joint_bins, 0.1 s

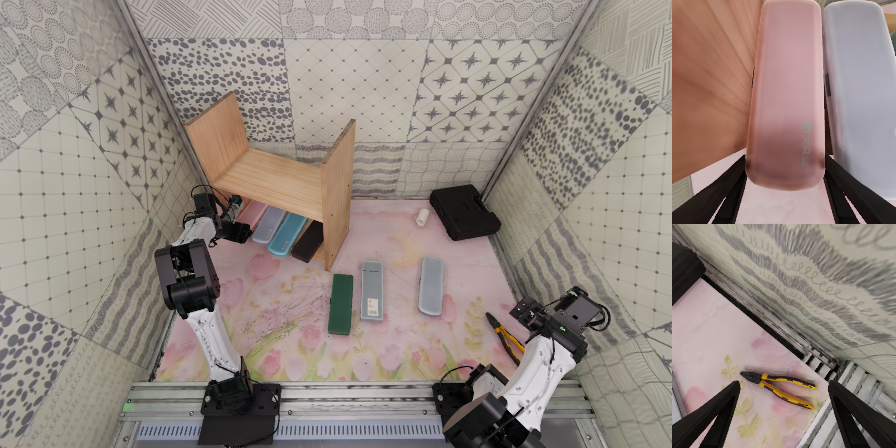R joints -51 44 36 -42 0 -1, 152 -485 152, 41 -50 -76, -77 -64 0, 92. L joints 17 119 90 -29 19 30, 507 402 84, 56 -18 -81, -31 -95 -1, 74. Camera -122 63 898, 63 -1 -78, 0 -100 1

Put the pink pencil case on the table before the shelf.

128 128 128 128 128 128 255 129 126 128 124 129 130 161
